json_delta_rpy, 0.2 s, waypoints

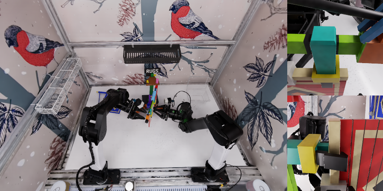R 339 -11 187, 30 95 2, 2 2 -100, 25. L 298 61 191, -27 -89 -36, -96 29 0, 39. Camera -126 65 876, 65 -1 -76, -2 -100 -1

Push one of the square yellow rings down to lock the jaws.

{"right": {"position": {"x": -1.2, "y": 0.5, "z": -12.5}, "rotation": {"roll": -1.7, "pitch": 1.4, "yaw": 0.5}, "grip": 0.00}, "left": {"position": {"x": 7.4, "y": 6.8, "z": 15.2}, "rotation": {"roll": -2.9, "pitch": 0.5, "yaw": 0.2}, "grip": 0.44}}
